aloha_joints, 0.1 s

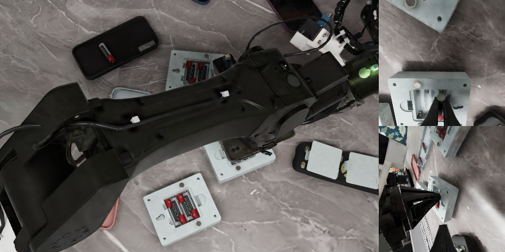R joints 7 115 70 -61 -56 -31, 282 -132 72, -27 80 -53, 33 -44 -83, 0. L joints -59 127 101 -62 -10 -82, 248 -51 39, 16 8 -98, 38 -92 -1, 9. Camera 11 13 723, 35 3 -94, 1 -100 -3
[-1.028, 2.225, 1.759, -1.079, -0.179, -1.430, 0.10, 0.126, 2.010, 1.225, -1.073, -0.978, -0.537, 0.00]

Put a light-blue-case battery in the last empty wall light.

[-1.028, 2.224, 1.759, -1.079, -0.179, -1.430, 0.25, 0.126, 2.010, 1.225, -1.073, -0.978, -0.537, 0.00]
